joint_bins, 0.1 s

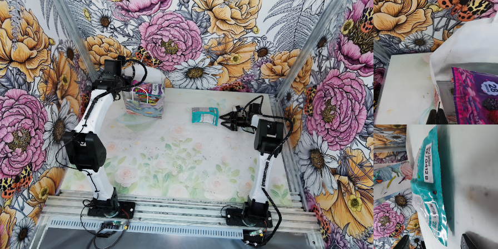R joints -7 142 97 -23 -70 26, 507 -206 32, 24 91 -33, -12 -31 -94, 50. L joints -1 105 104 -38 -6 5, 523 308 284, 78 9 -62, 0 -99 -14, 3. Camera -174 -12 980, 56 1 -83, 5 -100 3

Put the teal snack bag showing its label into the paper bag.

131 128 127 135 129 134 140 128 128 128 128 128 128 0
